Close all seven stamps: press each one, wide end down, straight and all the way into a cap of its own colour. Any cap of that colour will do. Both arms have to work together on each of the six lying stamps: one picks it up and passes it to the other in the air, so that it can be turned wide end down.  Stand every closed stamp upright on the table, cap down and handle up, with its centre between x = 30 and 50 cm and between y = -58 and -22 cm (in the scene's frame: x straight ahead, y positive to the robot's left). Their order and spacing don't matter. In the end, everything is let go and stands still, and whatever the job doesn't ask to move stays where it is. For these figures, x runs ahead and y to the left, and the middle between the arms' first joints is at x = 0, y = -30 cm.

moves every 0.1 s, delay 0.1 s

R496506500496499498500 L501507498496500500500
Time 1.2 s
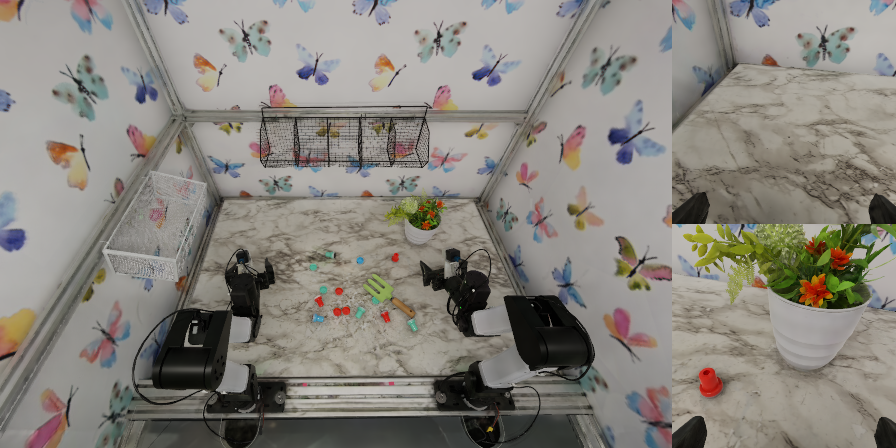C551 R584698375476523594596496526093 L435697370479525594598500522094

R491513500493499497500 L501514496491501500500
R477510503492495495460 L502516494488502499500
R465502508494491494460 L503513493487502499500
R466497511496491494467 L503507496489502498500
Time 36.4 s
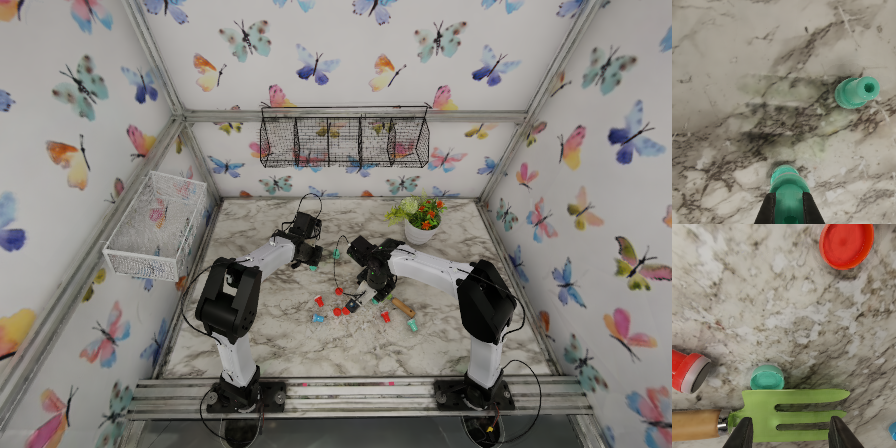C551 R532710350500600509430494571042 L484708383518589542594498465016

R512508494497499493500 L496504495497500504490
R510507494497499494500 L497503496498500503490
R507505495498499495500 L498501498
R505503496499499497500
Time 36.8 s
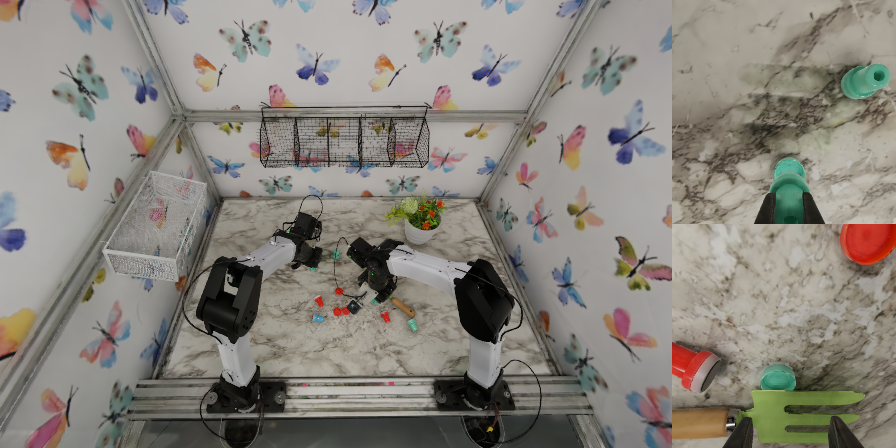C551 R534711349504600507429498571042 L483709381515590540594500465016

R502502498
hold
hold
hold
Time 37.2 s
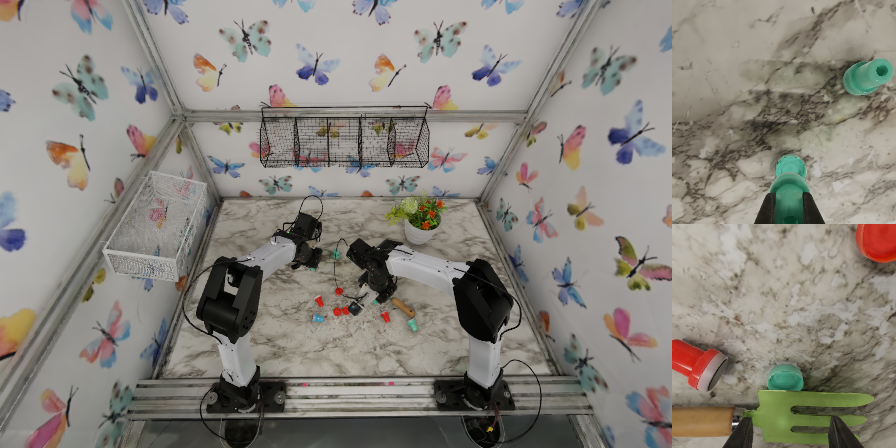C551 R535711349506600507429500570042 L482709381514591540594501465016

hold
hold
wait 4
R495505504502497502500 L502501503501500499490
R492510508504494504500 L503503505503499498490
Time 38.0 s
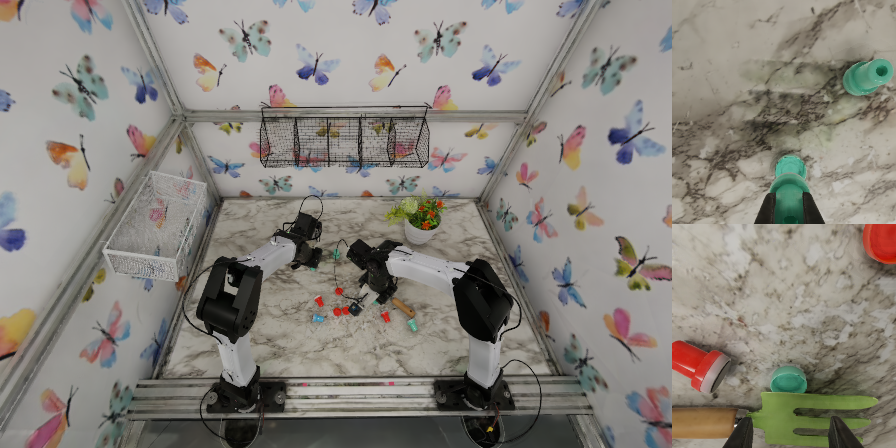C551 R535712348506600506428500570042 L482709381514591540594501465016

R495519505503494503500 L503510503501500499490
R498526502501495502500 L502518500
R500524500500497500500 L501521496
R500520500499498500500 L500520494
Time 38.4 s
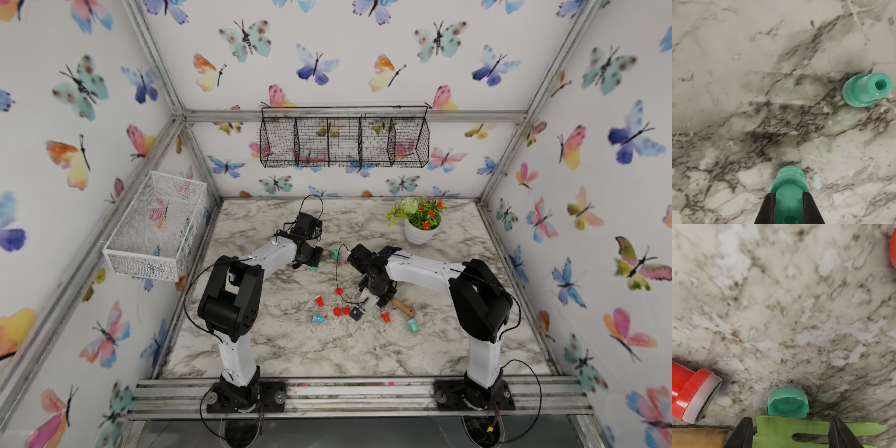C551 R536718348505600507425499566042 L483710383515590542594501465016

R499510502 L500514495
R498504503 L500510496
R498502503 L500509495
R498501502 L500509494
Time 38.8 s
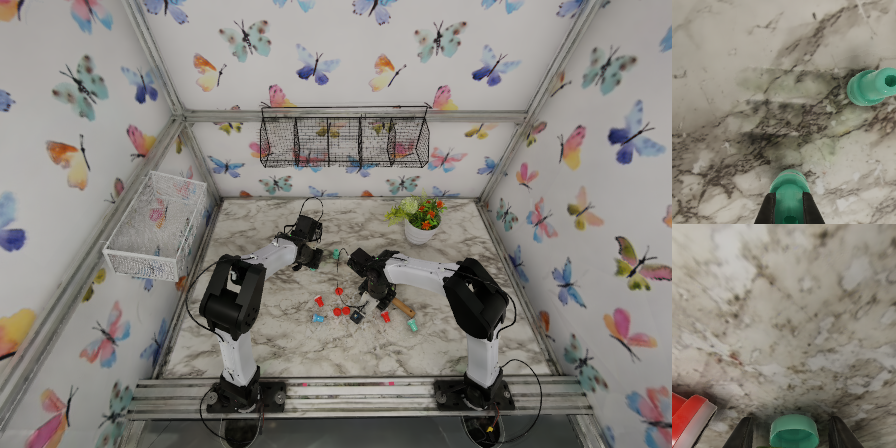C551 R536721348506600507424500565042 L483712383515589542594501465016

R499501502 L500510494
L499510494497500500490
L500510494
L500508496
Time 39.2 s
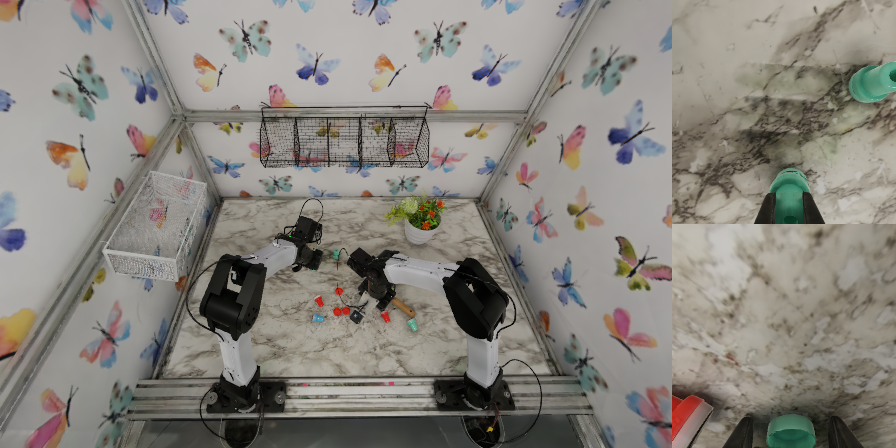C551 R536721348505600507424499565042 L483713382515590541594501465016

R499501500500500500478 L500508498
R499500500500500500479 L501509500
R499500500500500500488 L501510500
L501510500
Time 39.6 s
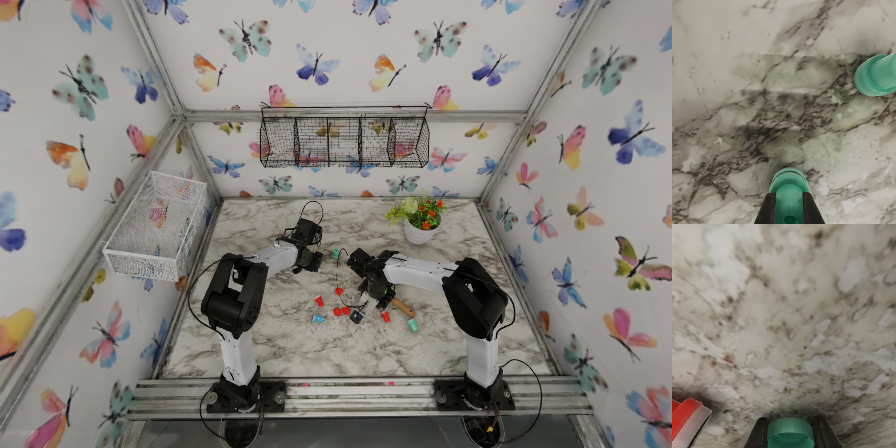C551 R535722348505600507424500565025 L483716382514590541594501465016

R498500499 L501508499
R497500498 L501504499
R493500494500501500506 L500505498
R490500491 L500505497
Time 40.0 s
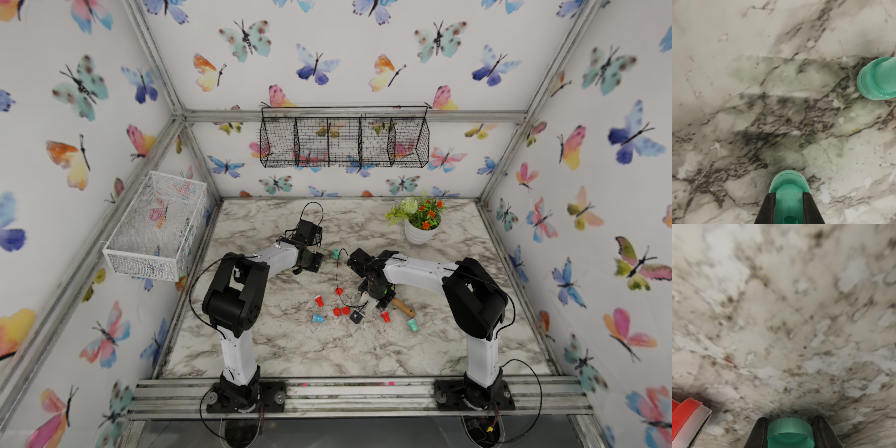C551 R535722348505600507424500565025 L483717382515590542594501465016

R486500487 L499501496
R485500486 L499497495497499501490
R488500489 L499484495
R492500492 L499471495
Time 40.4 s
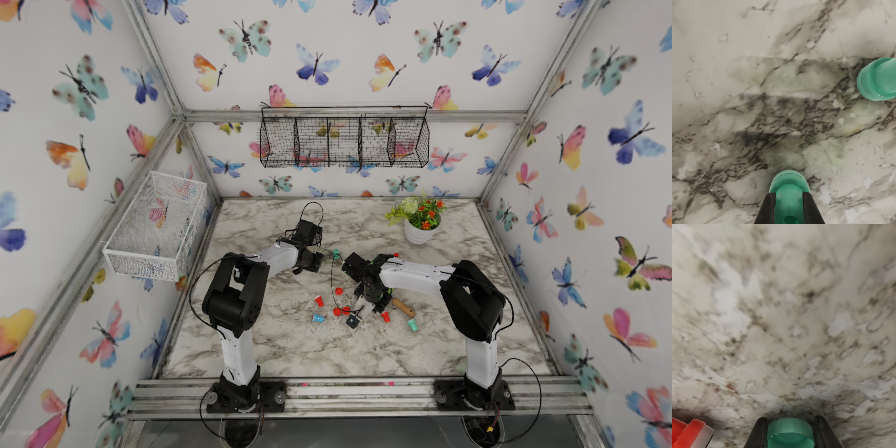C551 R531722344505600508422499563025 L483717382514590541594501465016

R495500495 L500463496
R497500496 L500456500
R497500497 L501460501503500499490
R497500497 L501467501503500499490
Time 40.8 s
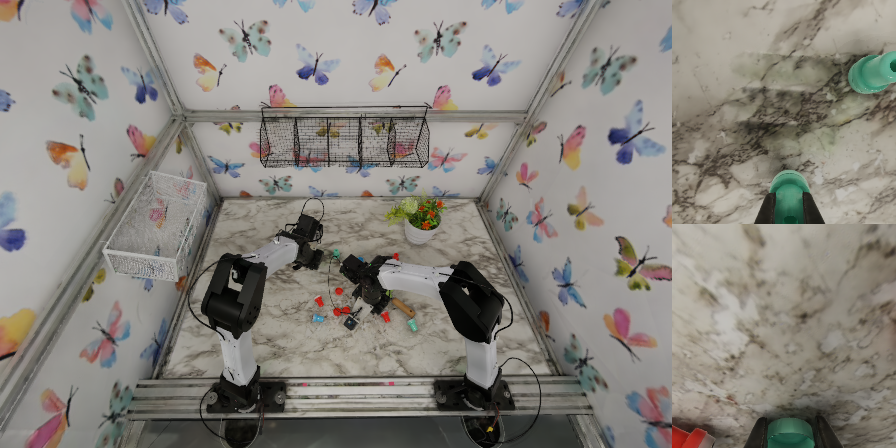C551 R531722344505600508423499564025 L483711381513592538594501465016

R497500497499501500516 L500476500503500499490
R497500497499501500516 L500480501
R498499497499501500510 L501481502503500498490
L501480503504500498490
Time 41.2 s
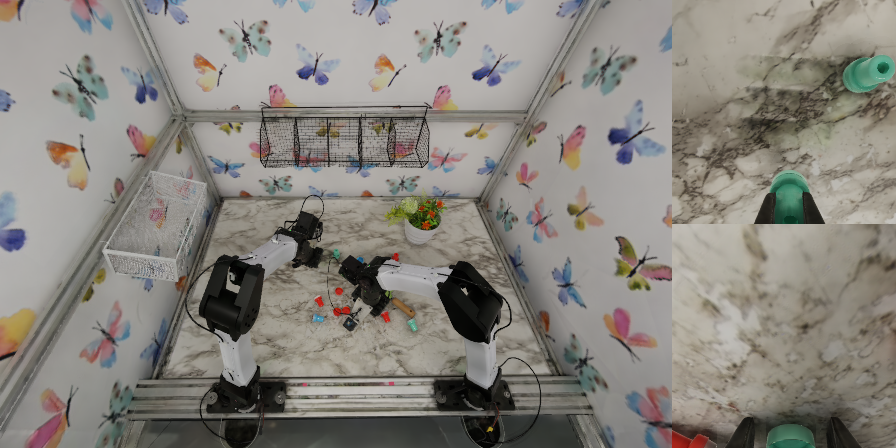C551 R530722343506600507423500564040 L483709381513592537594501465016

R501494500 L501480503504500498490
R502489499 L501481504504499499490
R502477500500501500500 L501486504503499499490
R502466500500502500500 L500494502
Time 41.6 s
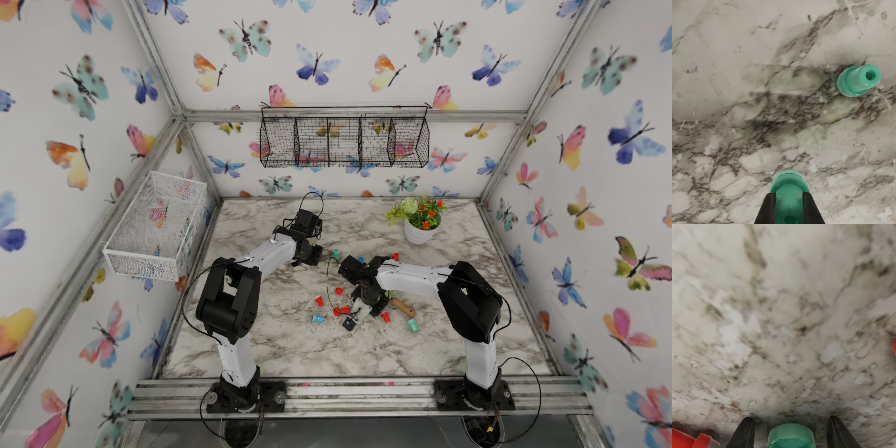C551 R530721342506600506424501565040 L483704382514590541594501465016

R501463501501507501500 L501501498499501500490
R503465500502512501500 L502503497
R507473498502519501500 L505501497499503500490
R509479497501524501500 L508500498500504501490
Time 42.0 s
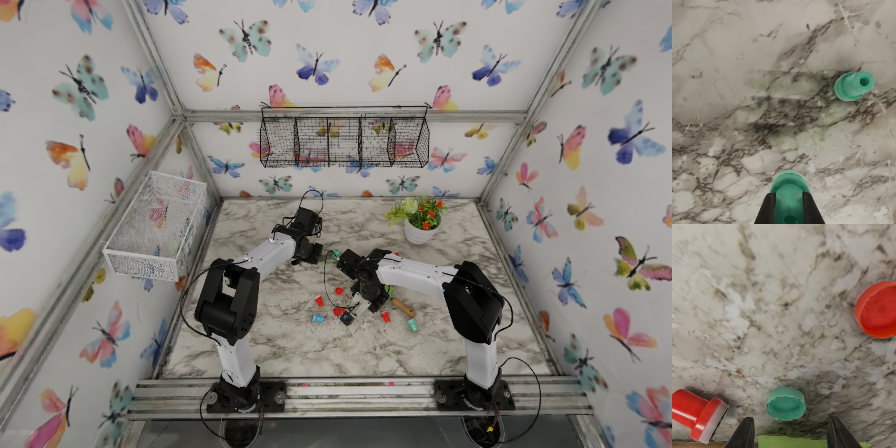C551 R530714343507600505430501572040 L483704381514591540594501465016

R510483497502527501500 L513498497500506501490
R510483498502529502500 L517496498501508500490
R511481498503530502500 L521497498501509500490
R513481498503530502500 L523499498501509500490
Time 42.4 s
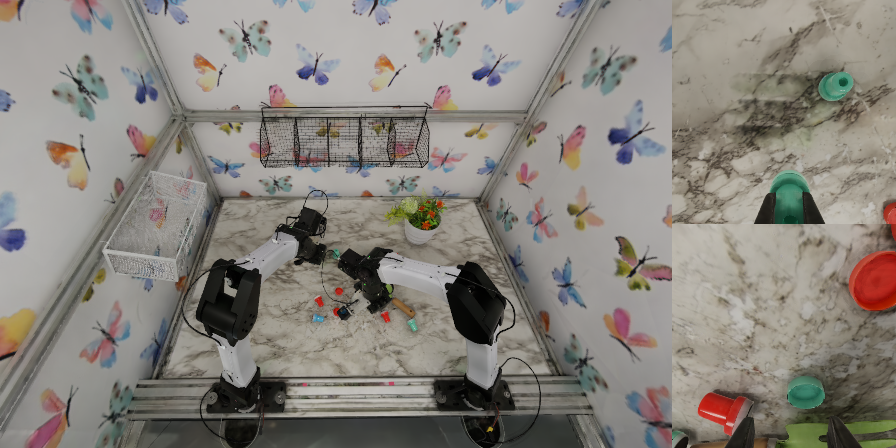C551 R532713341509600502451502587040 L487702381516590540592502460016

R517482497503531502500 L527503497501509500490
R520483496502531502500 L529507497500508500490
R523485494501532501500 L527513497500507500490
R524486493501531501500 L524517499499505501490
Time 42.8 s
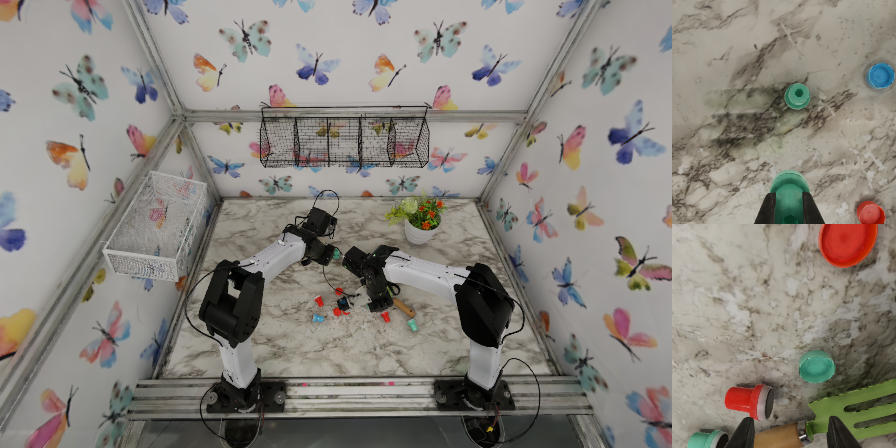C551 R536709340509600501478501598040 L496700379520589541588502452016

R525486492501531501500 L519521500499503501490
R526486491501531501500 L516521501
R527487492502531501500 L513519502
R528488491502531501500 L510517502499500501490
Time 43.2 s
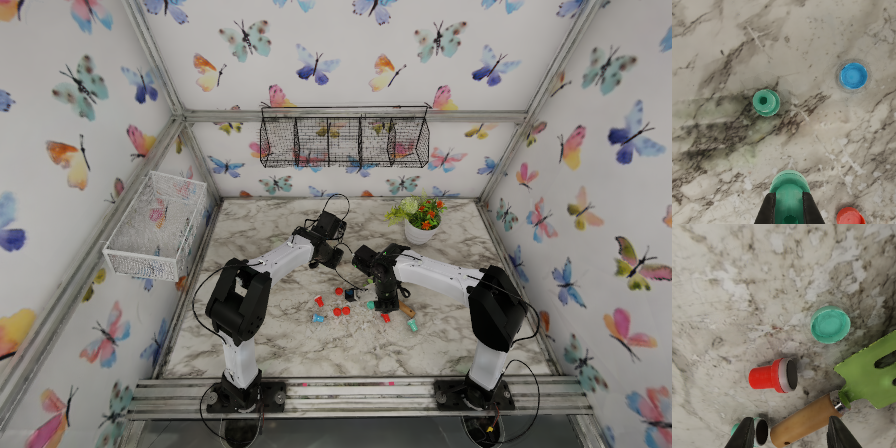C551 R542707338509600498507501600040 L501703378522589540586502449016

R529490491502531501500 L506517502
R528491491502531501500 L503516503
R526493492502531501500 L501513504
R524494492502530501500 L501512504
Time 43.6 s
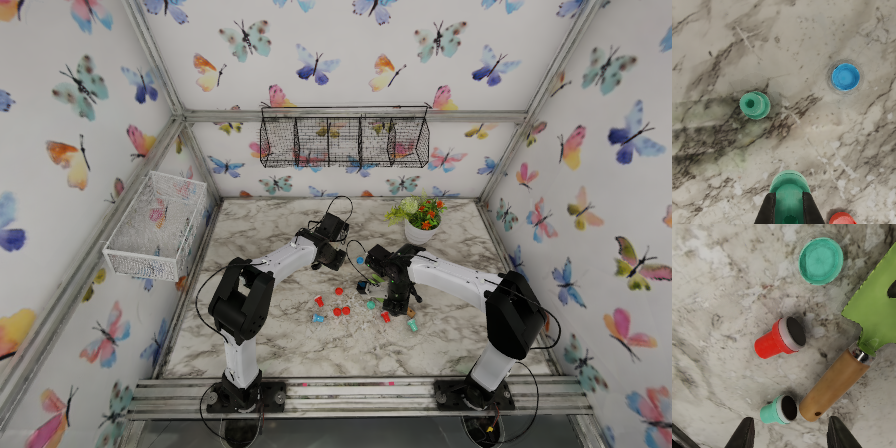C551 R549706335509600496533501594040 L502704377522589539586501449016

R522495493502530501500 L501512504
R521496493502530501500 L501512504
R519496494502531501500 L501511503
R518497495502531501500 L501506502
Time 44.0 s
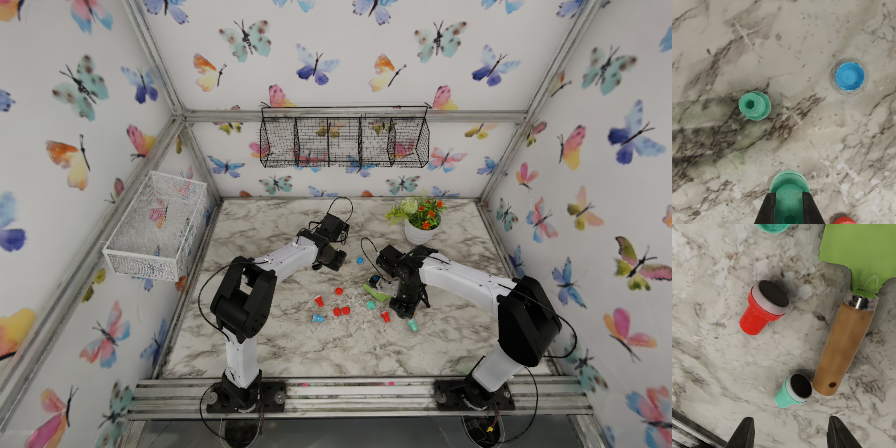C551 R555705333508600494559501581040 L502706378521590538586502449016

R516497495502531501500 L501501501
R515497496502530501500
R512500497502530501500
R511503497503530501500
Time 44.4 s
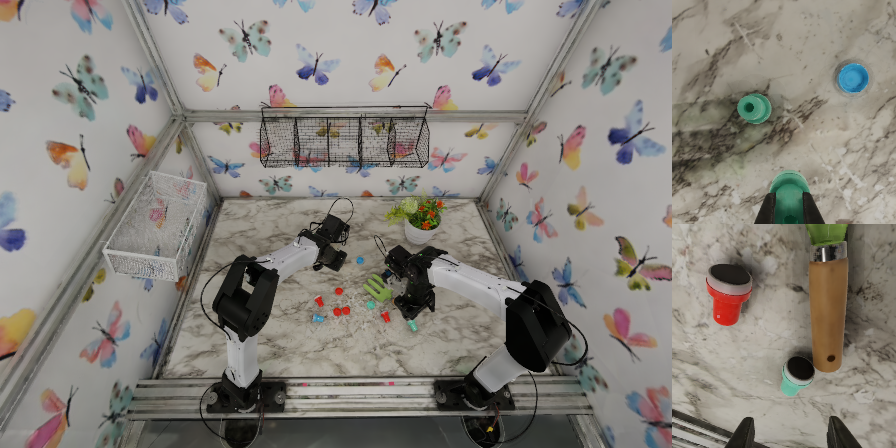C551 R560706331506599491582501558040 L503707378521590539586502449016

R508507499503528501500
R505507502504525501500
R502507506505521502500
R501505507506516502500
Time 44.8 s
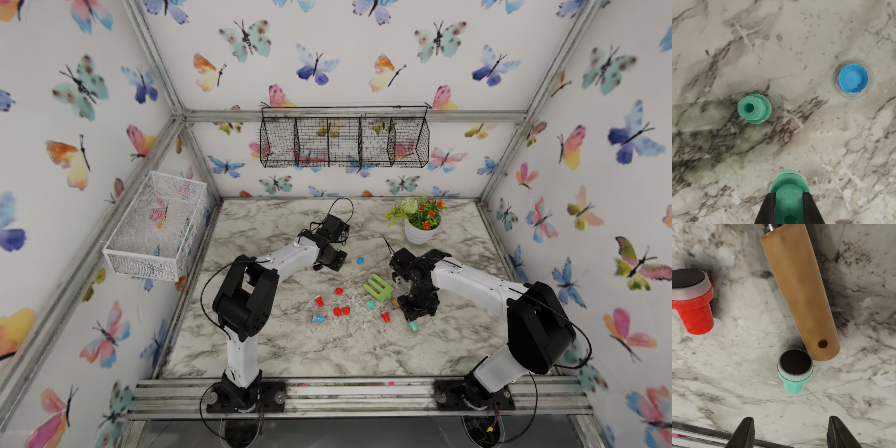C551 R561708330504599489593500536040 L503707378521590539586502449016

R503506505505511502500
R504505503504507501500
R504504503504505501500
R504502503504503501500
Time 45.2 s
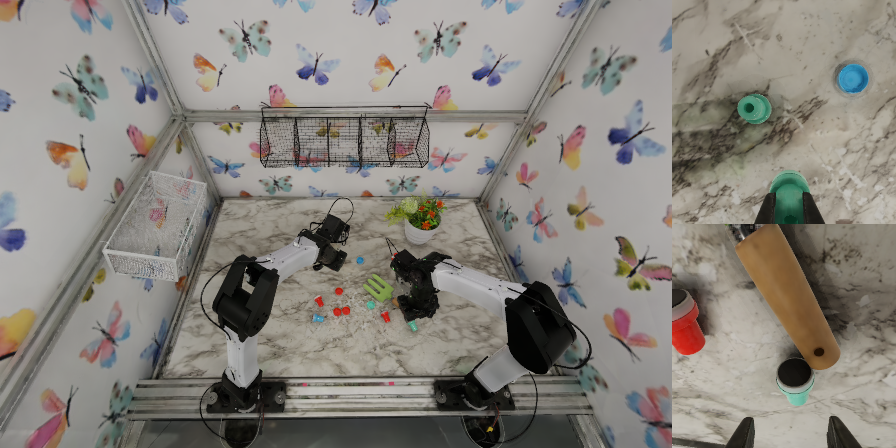C551 R562711330503599489596500528040 L503707378521590539586502449016

R504502503503502501500
R504501503503502501500
R504500503503501501500
R504500503503501500500
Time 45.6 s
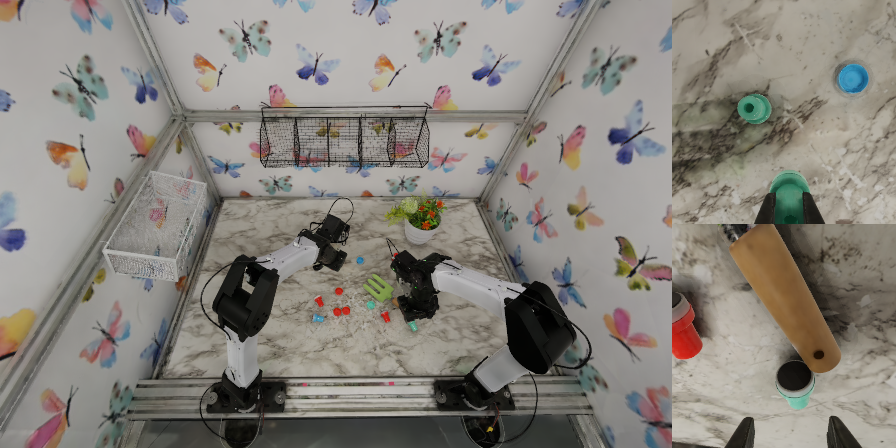C551 R562711330503599489596500527040 L503707378521590539586502449016

R504500503503501500500
R504500503503501500500
R504499503503501500500
R504499503503500500500
R503498503503500500500
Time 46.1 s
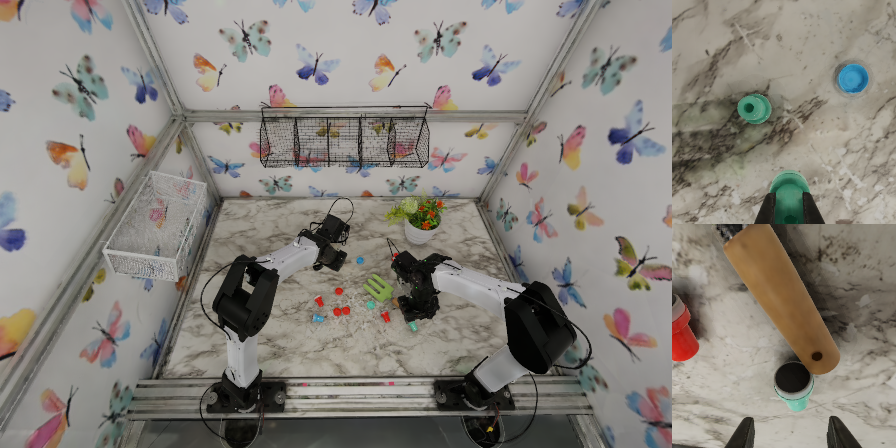C551 R562712330502599489597500526040 L503707378521590539586502449016

R502498502
R501499501
hold
hold
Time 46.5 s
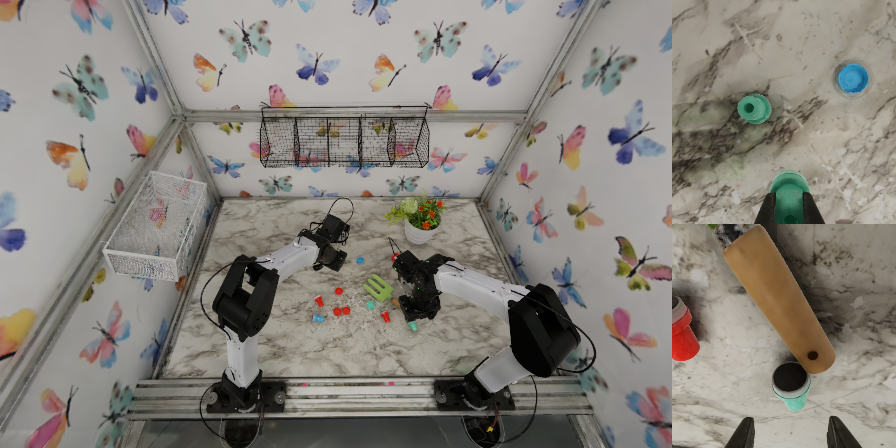C551 R562711330501600491597501526040 L503707378521590539586502449016

hold
R498505504502500501500 L502504503501500499490
R495511508504500503500 L504507506503500498490
R497520505503500502500 L503517504502500498490
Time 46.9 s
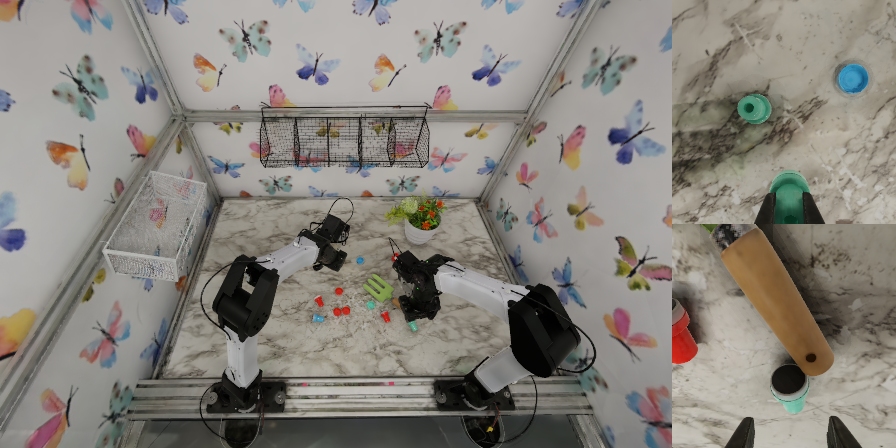C551 R562712331501600492597501526040 L503707378521590539586502449016

R500527501501500501500 L502525503
R502525498499500500500 L501527501500500500490
R502521497497500499500 L501526501
R500513500 L502518502500500500490
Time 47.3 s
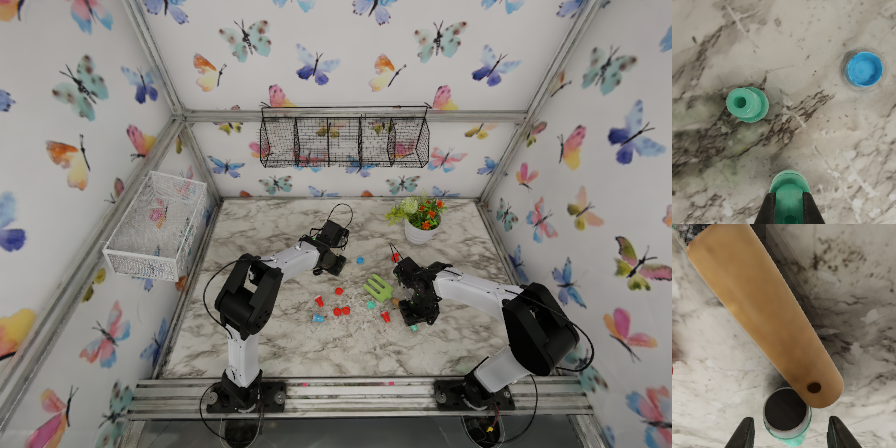C551 R563718330501600493597501525040 L502713378521590539586502449016

R499508501 L501512503
R499505500 L502508503
R499505499 L501506503
R500505498 L501506502
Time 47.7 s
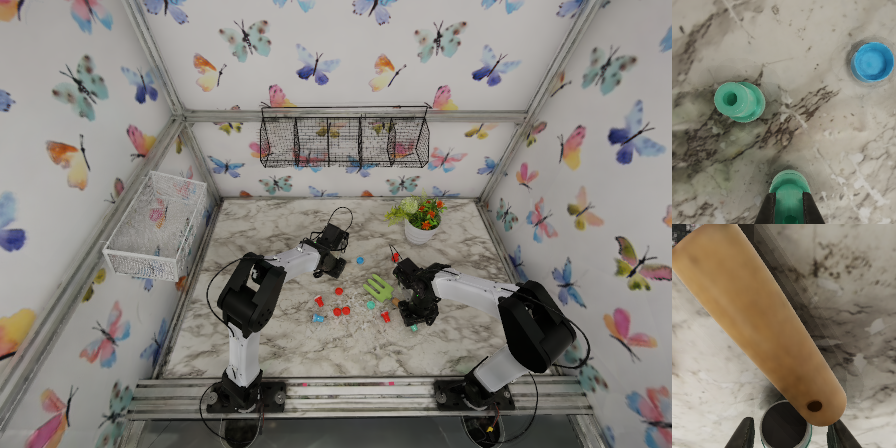C551 R563720330501600493597501525040 L503716377521590539586502449016

R500504499 L501505502
R499502499 L500505502499500500521
L500506502499500500521
R499500500500499500476 L500505501499500500517
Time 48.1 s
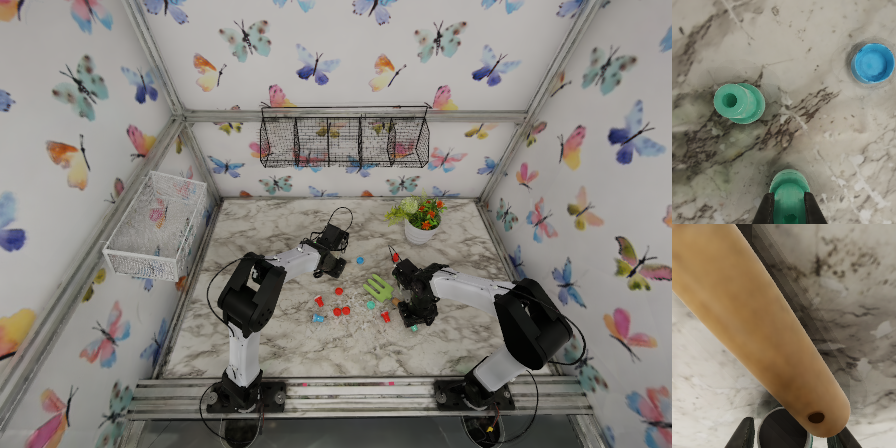C551 R563721330502600492597500525040 L503717378520590538586502449035

R500500500500499500476 L500502502
R500500500500499500487 L500494501
R500500500500500500492 L500490500
R501494499500500499492 L501476501
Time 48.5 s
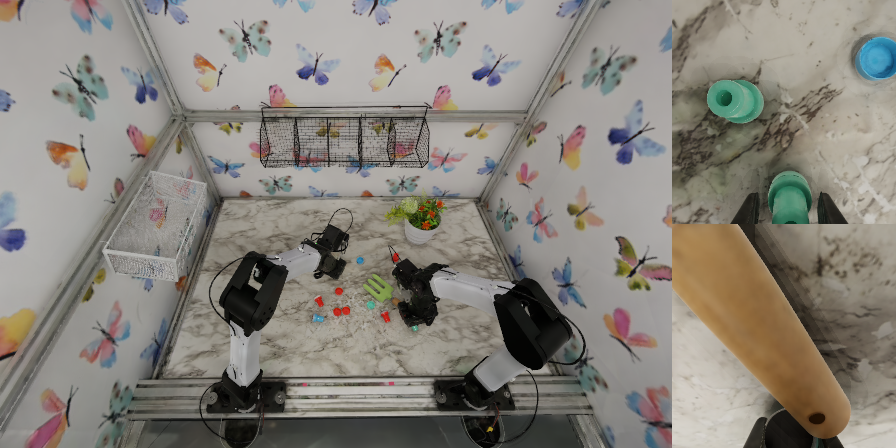C551 R563721330502600492597500526025 L503718378520590538586502449036

R501489498499500499492 L502463502501499498500
R500475498499501500490 L504457501504496493500
R498461500 L506456497506493489500
R496458504499506505490 L509463490507490484511
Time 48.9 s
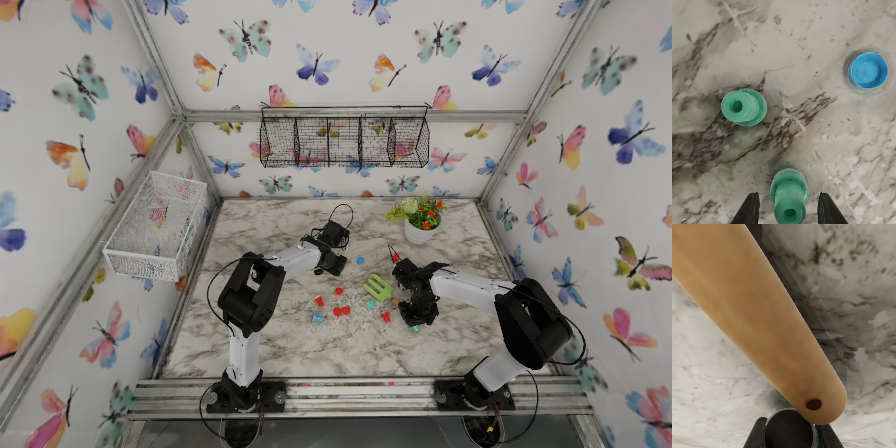C551 R563719330503599490597500526025 L503712378521590539587501451036

R496461505497510507490 L513472486508488480511
R496473504493516510490 L520477482509487477506
R494480504490519512490 L526473484510486474500
R490482508488522515490 L532465485512485472500
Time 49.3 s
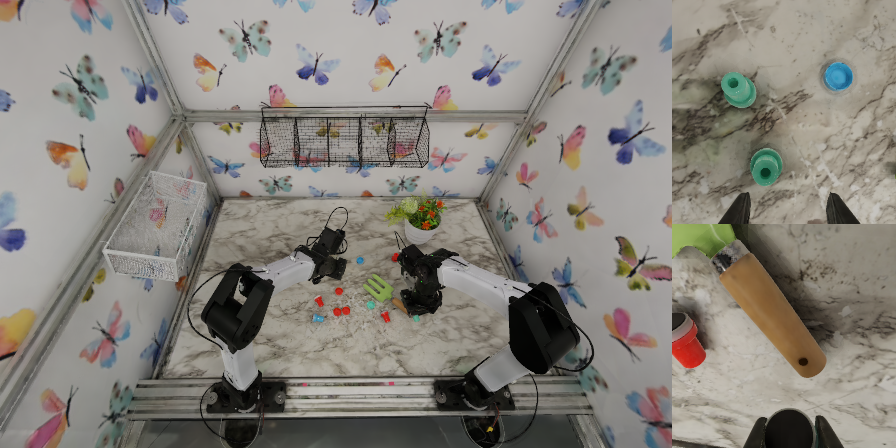C551 R562708334494599488599508515025 L506709371530583547592489462046

R486483512488523516490 L535460486514483471500
R482482515488523516490 L537460485514482472500
R480481517488522516490 L536461484514482473500
R482483512490517513490 L525466493511484478500
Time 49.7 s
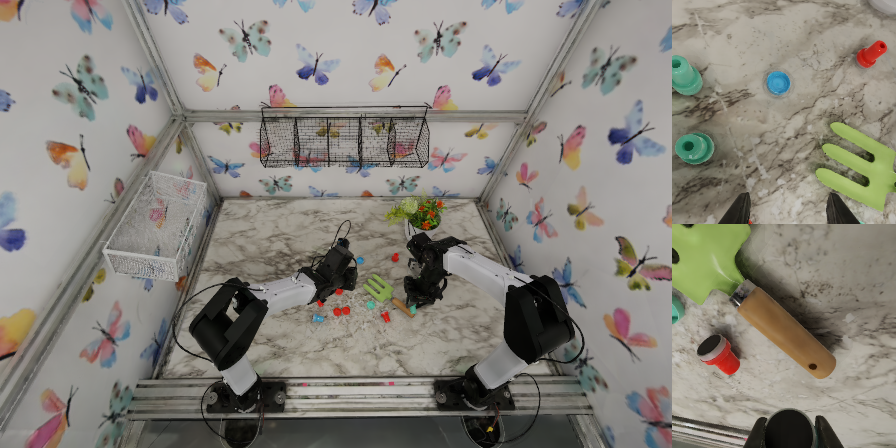C551 R559705340477596482597522493025 L518703362541570558591471471046

R481483516490518513490 L522468494511483477500
R480482519489519514490 L523468493512482476500
R478482526488522516490 L524471490513481474500
R477484527487523517490 L527471489513481473500
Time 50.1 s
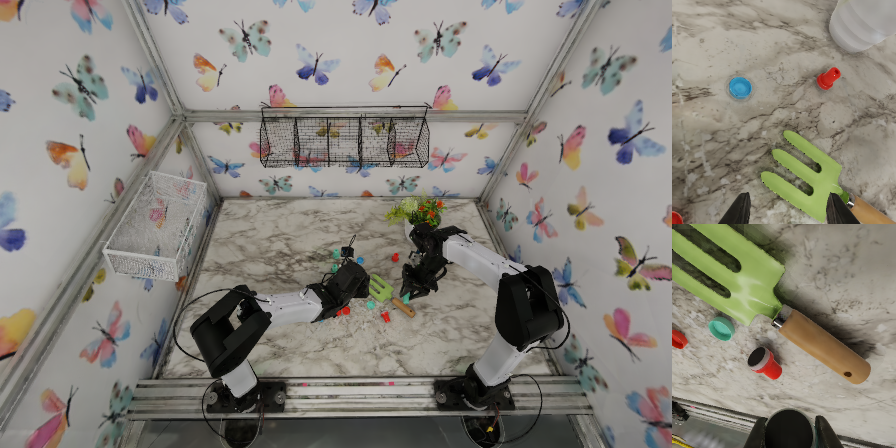C551 R555701347462590480591532475025 L527699356545557569588457479046

R482487516489518513490 L515475499510484478500
R482488515490517514490 L510480502509483479500
R483488515491517514490 L507484501508483480500
R485489517492516513490 L506487500508485483500
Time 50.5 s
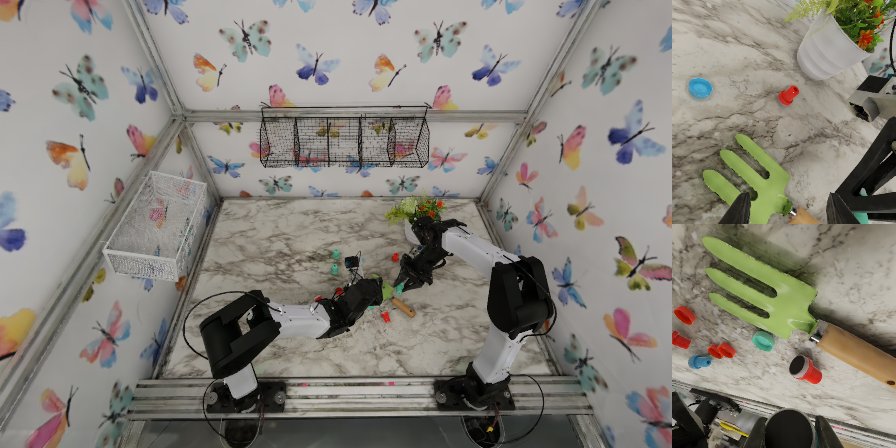C551 R551700351451584478583537459025 L533695354545544578581443485046

R486490517493517513490 L507489498508487483500
R486490516493516512490 L503488501508487483500
R487490515494515512490 L502488501507487484500
R489492511494512510490 L500489501506489487500
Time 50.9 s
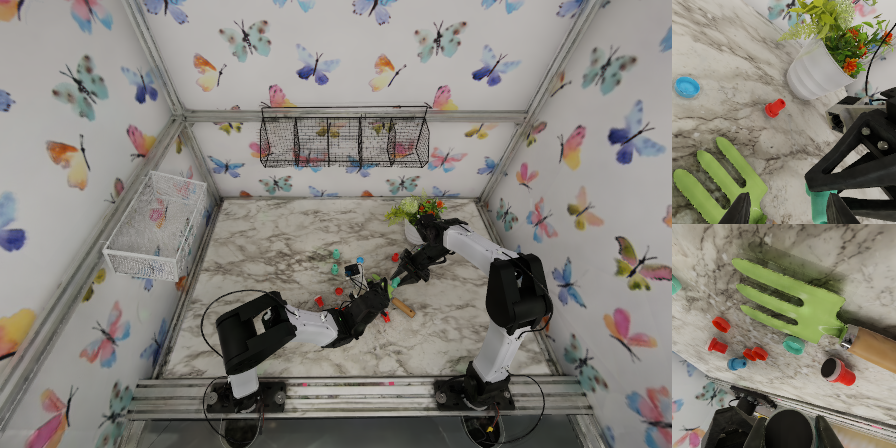C551 R549699355440578481572542445025 L537694353542533585574433489046

R490493509494512510490 L499488502505491488500
R491494508493513511490 L499489502505491489500
R491495508492515512490 L499491501505492490500
R492495507493513511490 L499493500504493492500
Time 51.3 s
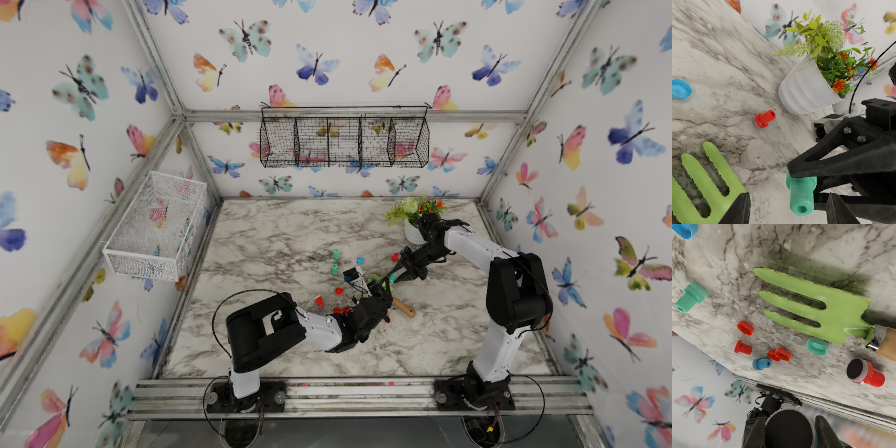C551 R547699358432572485561544434025 L538693353538524589566426492046

R493493506494511510490 L499493501503495494500
R494492505496509509490 L498494501502496496500
R495492503497507507490 L498495501502498498500
R496492502498504505490 L499496501
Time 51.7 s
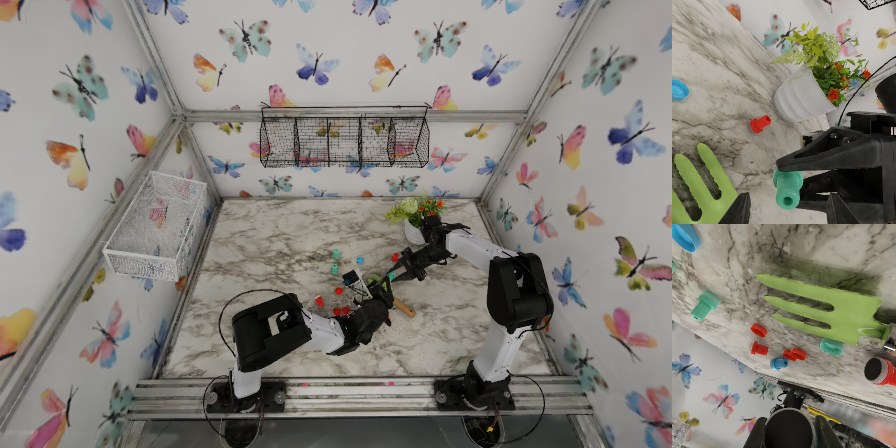C551 R546699359428568487553543427025 L538692353537521591563423492046

R496490502499503505490 L499497500
R497490501500502504490
R497490501500502504490
R498491501500501503490
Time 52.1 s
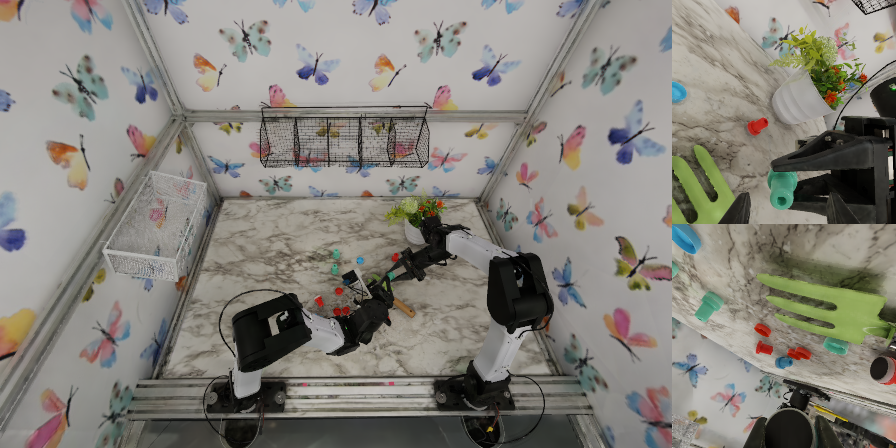C551 R545699360426566488550543425025 L538691353536520591562422492046

R499493500
R500494500
R500495500
R500497500
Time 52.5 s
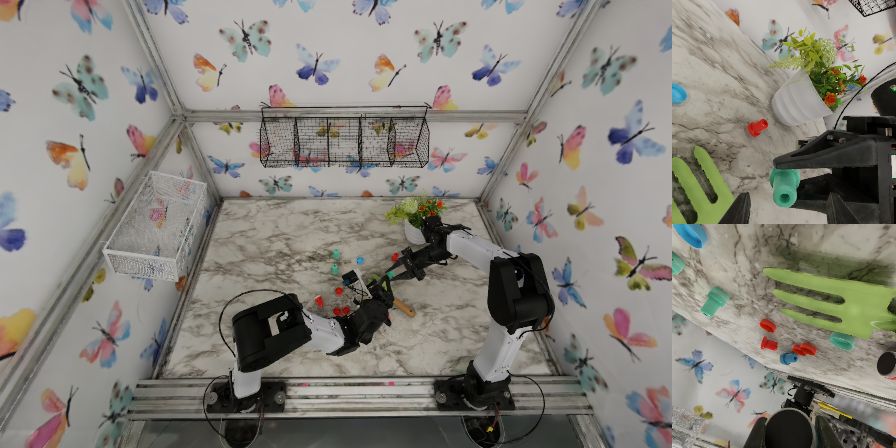C551 R545698360424564488549544425025 L538691353536519591563423492046

hold
hold
hold
L498499501501497498500
L497497501502495497500
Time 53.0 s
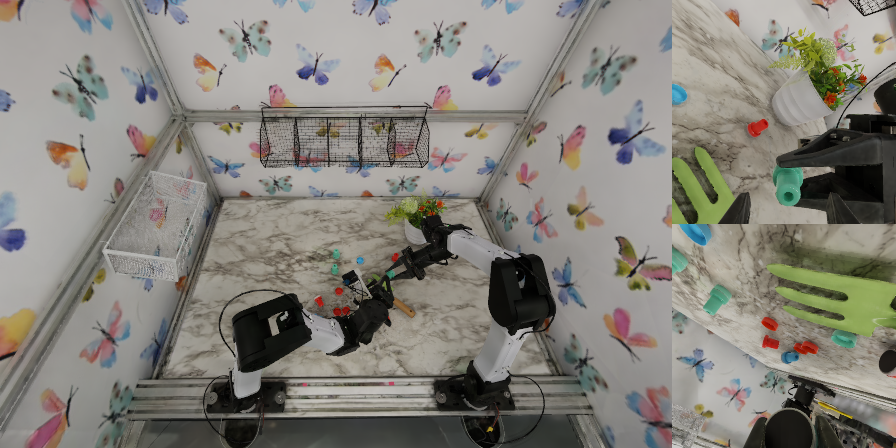C551 R545697360424564489549544425025 L537691353536519591563423492046

L499499499503494497500
L502501497504493496500
L508503499503496497500
L513504503502498497500
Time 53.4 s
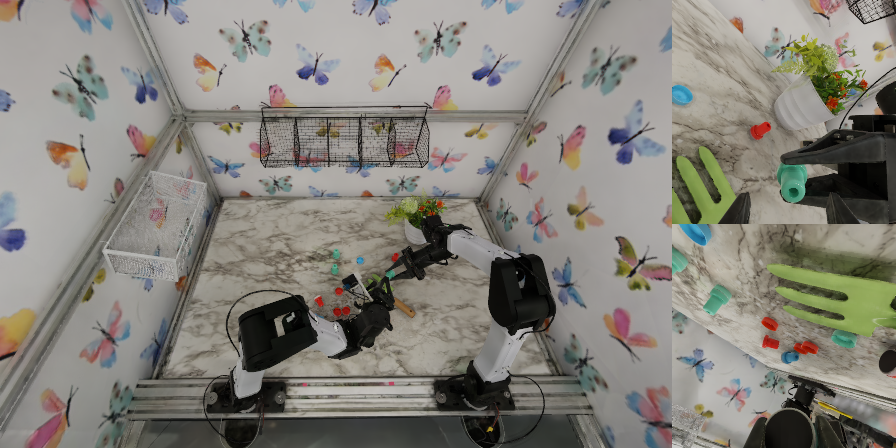C551 R545697360424564489549545425025 L538694351531517593563423493046

L516500513502498497500
L519500520502498496500
L515499519501498497500
L510499517
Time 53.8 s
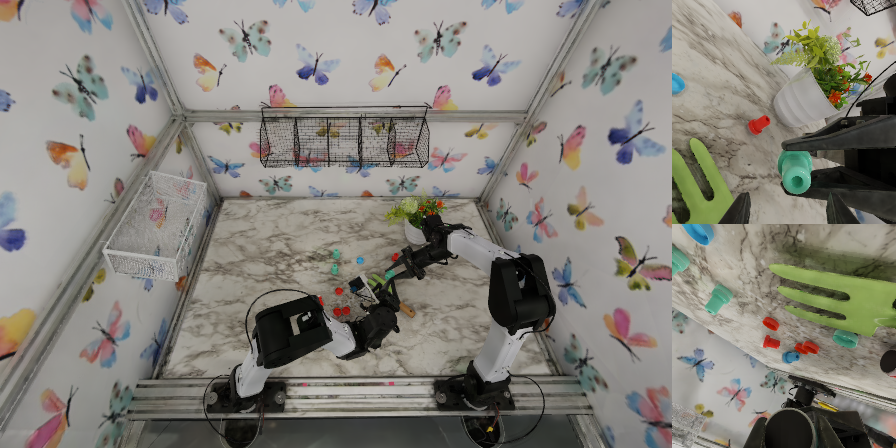C551 R545697360424564489549545425025 L543697354531516594563422492046

L504496513
L503496509
L503496506
L503497506
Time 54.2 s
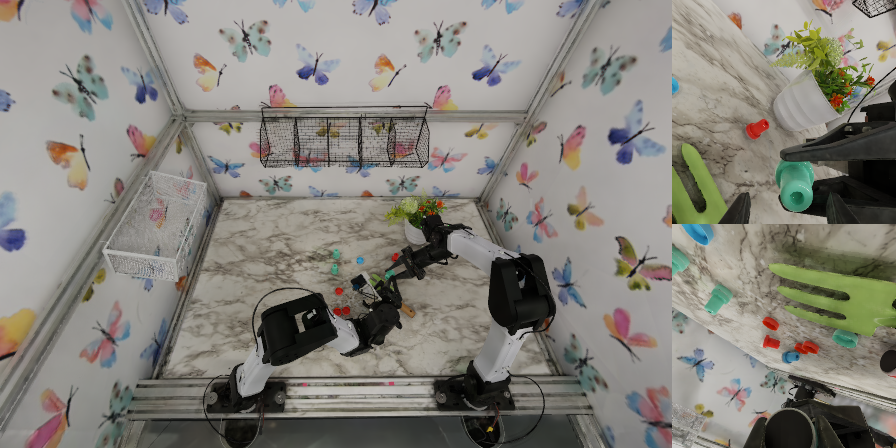C551 R545697360424564489549545425025 L543696356530515594562422493046

L503496506
L503497506
L503497505500500499460
L503499503500501499460
L502500501500501500474
L502501500500501500485
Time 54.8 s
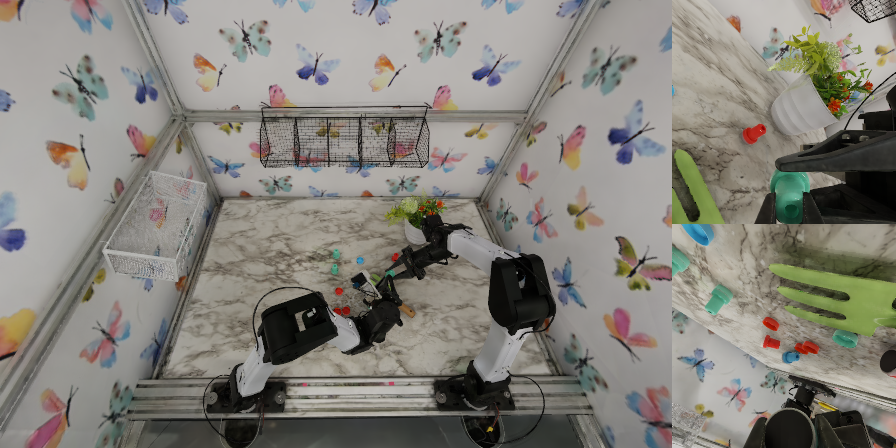C551 R545697360424564489549545425025 L544695357529514595561421493016

L502501500500501500485
L501500500500501500485
R500500498500500500518
R500500497499499500518
R506496492498498500513 L501500500
